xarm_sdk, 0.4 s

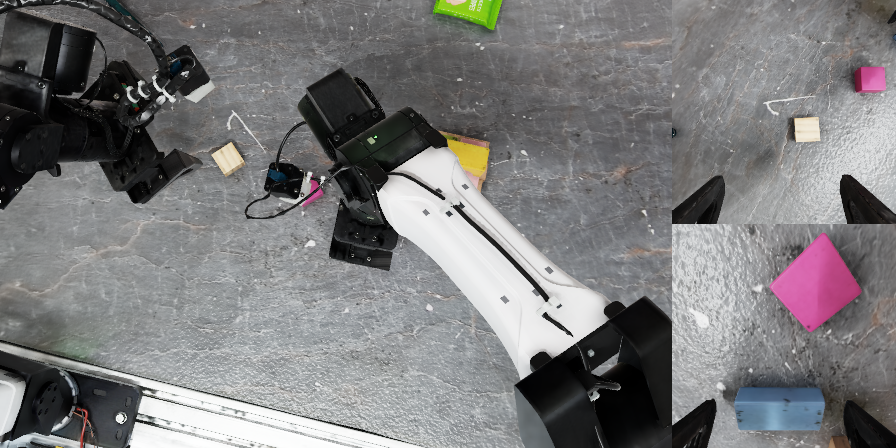R 292 -3 24, 1 2 -100, 100 3 1, 91. L 315 229 92, 35 -35 -87, -72 -69 -1, 80. Camera 141 0 755, 17 4 -98, 23 -97 0
right.set_servo_cartesian([291.8, -2.7, 24.0, 179.6, -0.9, 91.5])
right.set_gripper_position(838)
left.set_servo_cartesian([315.0, 228.9, 92.5, -179.3, -29.8, -46.4])
left.set_gripper_position(737)

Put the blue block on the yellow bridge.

right.set_servo_cartesian([290.5, -7.5, 19.3, 180.2, 0.2, 90.6])
right.set_gripper_position(846)
left.set_servo_cartesian([315.1, 229.1, 92.7, -179.2, -29.8, -46.4])
left.set_gripper_position(744)
